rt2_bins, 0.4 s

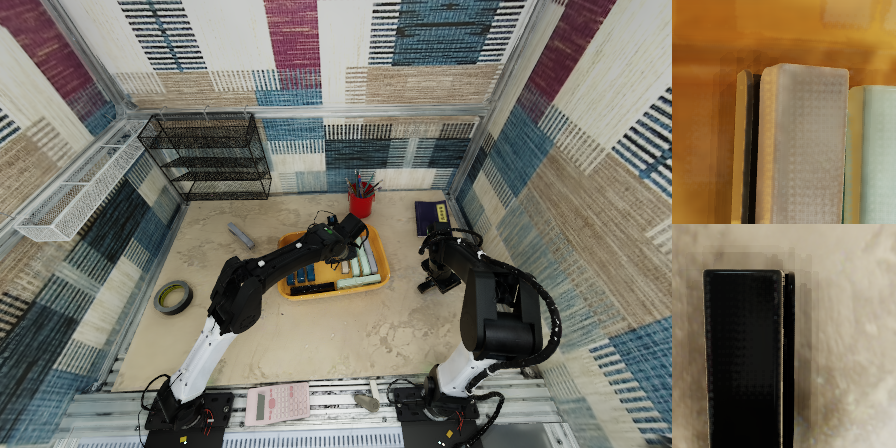R 319 -398 38, 11 -32 -94, -92 -40 3, 60. L 419 -88 54, 45 -12 -89, 12 -97 20, 30. Camera -50 -65 794, 63 0 -78, -2 -100 -1

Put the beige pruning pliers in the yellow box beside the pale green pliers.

0 127 128 129 128 128 128 89 130 128 127 128 128 128 255
